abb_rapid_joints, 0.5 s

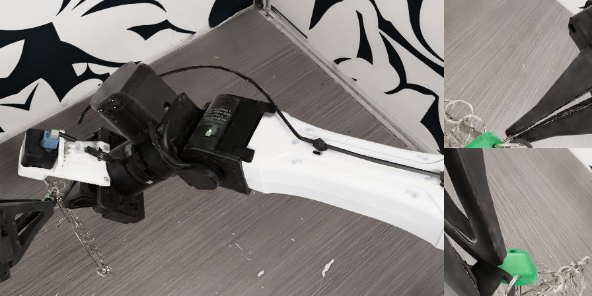R joints 27 108 97 -29 -28 -21, 428 12 242, 38 71 -59, 88 -47 -1, 3. L joints -16 109 106 -46 43 14, 424 53 270, 23 -79 -57, -78 -50 38, 17. Camera 136 -4 753, 41 -30 -86, -59 -81 0
T_ROB_R: MoveAbsJ [27.1,108.1,96.6,-29.4,-27.9,-20.7], vmax, fine, tool0;
T_ROB_R: g_MoveTo 2.8;
T_ROB_L: MoveAbsJ [-16.2,109.1,106.0,-46.3,43.3,13.5], vmax, fine, tool0;
T_ROB_L: g_MoveTo 16.9;

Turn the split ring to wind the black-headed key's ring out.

T_ROB_R: MoveAbsJ [27.6,100.9,72.1,7.7,-26.3,-8.7], vmax, fine, tool0;
T_ROB_R: g_MoveTo 0.0;
T_ROB_L: MoveAbsJ [-16.9,105.6,102.1,-44.3,38.3,13.5], vmax, fine, tool0;
T_ROB_L: g_MoveTo 9.5;
